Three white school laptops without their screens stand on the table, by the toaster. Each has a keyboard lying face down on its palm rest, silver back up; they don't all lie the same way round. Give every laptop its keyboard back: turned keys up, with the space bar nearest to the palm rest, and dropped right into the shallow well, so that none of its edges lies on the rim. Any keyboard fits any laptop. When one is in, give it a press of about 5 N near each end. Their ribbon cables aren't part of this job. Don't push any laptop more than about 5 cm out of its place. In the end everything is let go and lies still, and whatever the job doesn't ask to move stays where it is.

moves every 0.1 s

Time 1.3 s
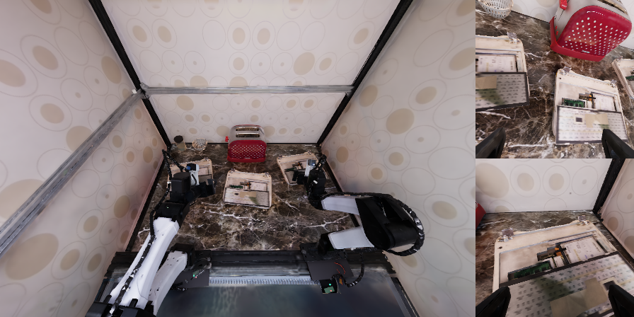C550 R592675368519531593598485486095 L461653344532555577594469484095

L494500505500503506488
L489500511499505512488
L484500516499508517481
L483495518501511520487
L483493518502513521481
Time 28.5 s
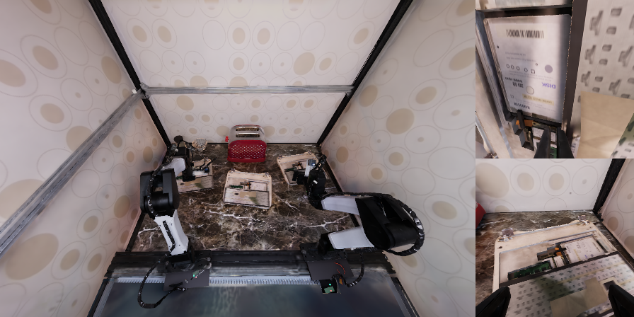C550 R592675368519531593598485486095 L431694376496596527508527404008

L502498495
L501500497
L501501498
L501501498
hold
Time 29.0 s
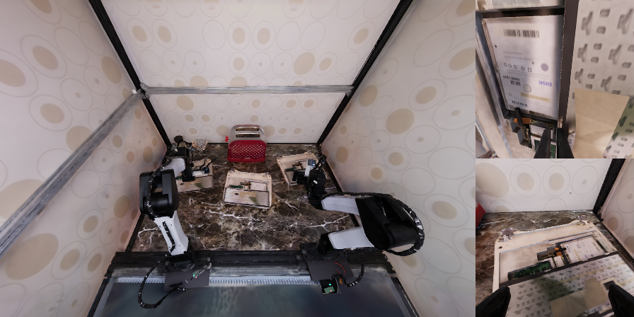C550 R592675368519531593598485486095 L431693375496596526508527404008

hold
hold
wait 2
L500495508
L499489514
L498493521
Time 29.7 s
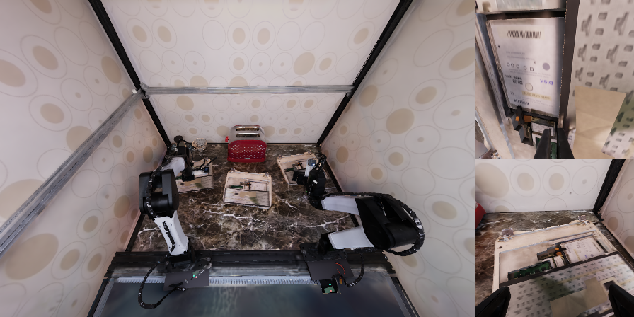C550 R592675368519531593598485486095 L431691376496596527508527404008

L497501526
L498518515
L500529505496500499500
L501524496496500499500
L501517492
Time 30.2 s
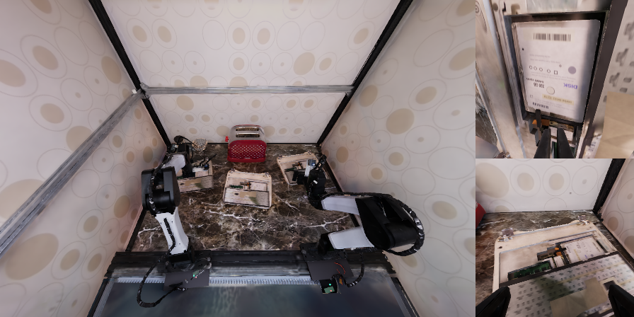C550 R592675368519531593598485486095 L431692380497596528508528404008

L501514490
L501509491
L501502495
L501497497
L501496497
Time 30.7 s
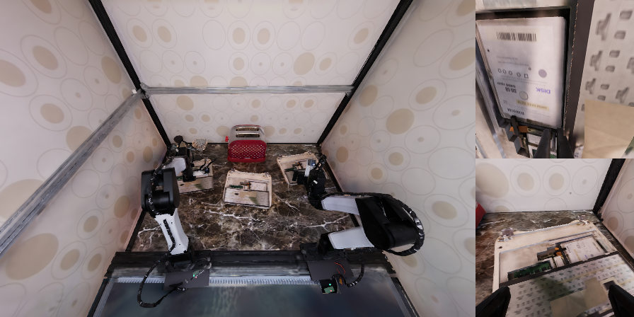C550 R592675368519531593598485486095 L432695375497597525508525404008

L501497495
L501499497
hold
hold
L500500502
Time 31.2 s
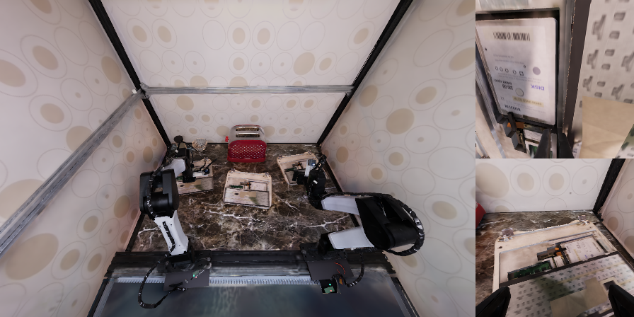C550 R592675368519531593598485486095 L432695374497597525508526404008

L500500502
hold
hold
hold
hold
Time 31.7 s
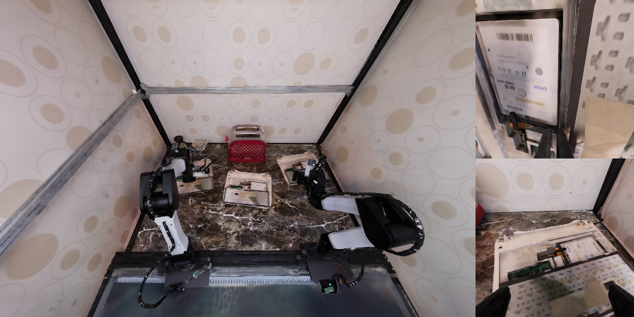C550 R592675368519531593598485486095 L432695375497596526508526404008

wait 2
L500487502507500501500
L500473503514500503500
L501468490519500503509
L502468481523500504509
L501478483519500503505
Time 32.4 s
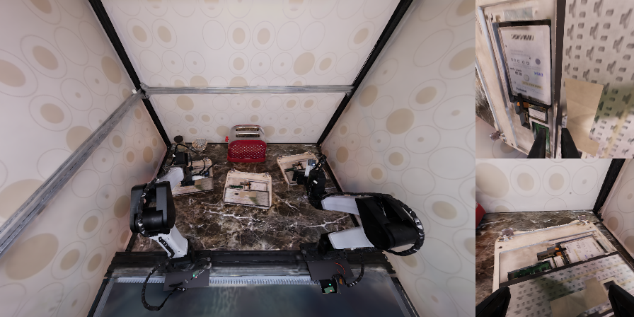C550 R592675368519531593598485486095 L433687367495591541507541409016

L501487482519500503509
L501491482520500504509
L501494481518501503505
L501491482519501504509
L500489487521500504509
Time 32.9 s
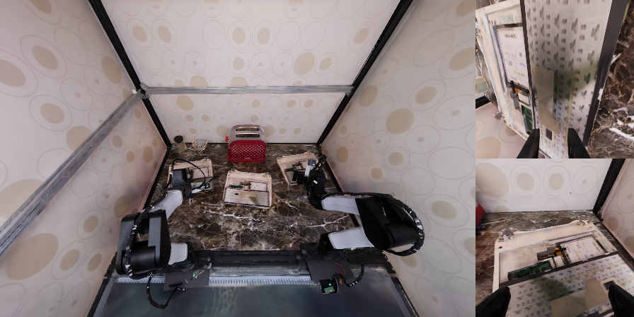C550 R592675368519531593598485486095 L435686354493582557505558419031

L501492484520500504505
L500491494515500503500
L499490499514500503500
L498491500513500503500
L498495495511500503500
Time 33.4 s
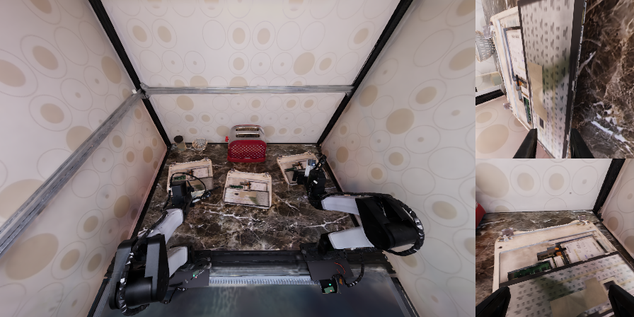C550 R592675368519531593598485486095 L437686347492572569503569428033

L499495495510500502500
L498493499509500502500
L498494499509499502500
L498495499508499502500
L498496498507499502500
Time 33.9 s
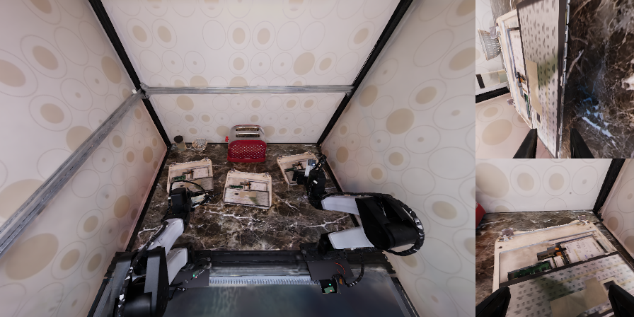C550 R592675368519531593598485486095 L437686343491567574501574433033

L498495499507499502500
L498494502506499501500
L498494503505499501500
L497494505504499501500
L497495504503499501500
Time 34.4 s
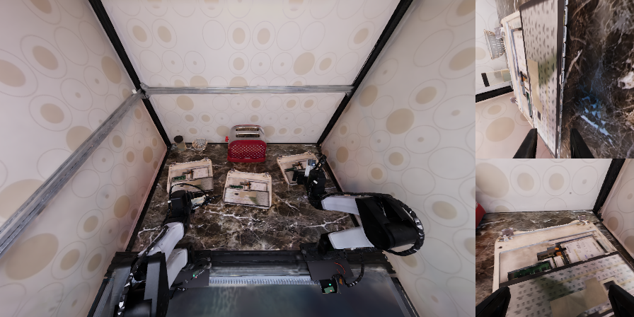C550 R592675368519531593598485486095 L438686342491564576501577436033

L498496504
L498496504
L498497503
L498498502
L498499501
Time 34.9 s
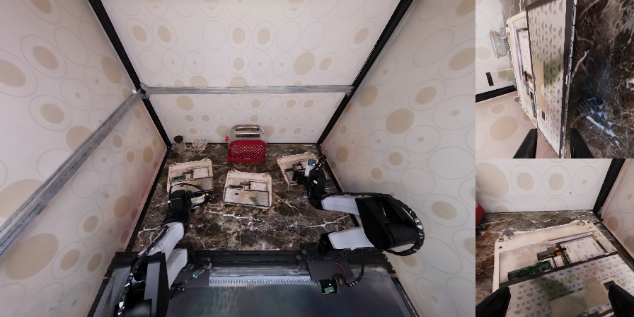C550 R592675368519531593598485486095 L437684343491562578501578438033

L498501500
hold
hold
hold
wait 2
L498509507502500501500
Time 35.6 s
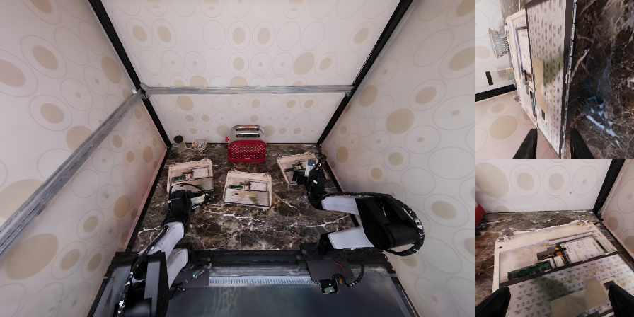C550 R592675368519531593598485486095 L437685343490562578501578438033

L496517513504501501500
L495519516506501501500
L496509515507501501500
L497492522511501501500
L498487524511502500500
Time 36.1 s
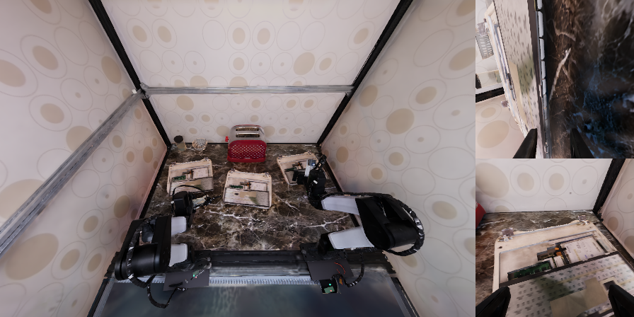C550 R592675368519531593598485486095 L436694346489563577500577437033

L499492521508502500500
L499492520506501499500
L499491520506501499500
L499492518505501499500
L500495516504501499500
